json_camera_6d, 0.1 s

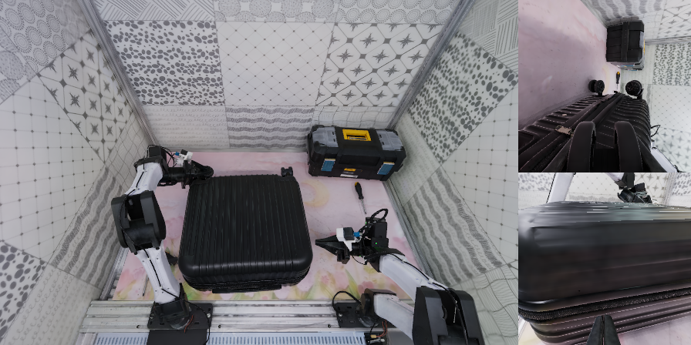R 202 235 771, -98 -7 17, 16 -79 59, 0. L -206 7 896, 87 -1 49, 39 -59 -70, 45. Camera 887, 1 -62 -78
{"right": {"position": [0.202, 0.235, 0.771], "rotation": [-0.097, -0.603, -0.792, 0.156, -0.795, 0.586], "gripper": 0.000}, "left": {"position": [-0.206, 0.007, 0.896], "rotation": [-0.299, -0.804, 0.514, 0.387, -0.595, -0.705], "gripper": 0.045}}

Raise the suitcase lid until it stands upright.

{"right": {"position": [0.201, 0.235, 0.767], "rotation": [-0.078, -0.612, -0.787, 0.147, -0.788, 0.598], "gripper": 0.000}, "left": {"position": [-0.215, 0.004, 0.913], "rotation": [-0.366, -0.678, 0.638, 0.356, -0.735, -0.577], "gripper": 0.000}}
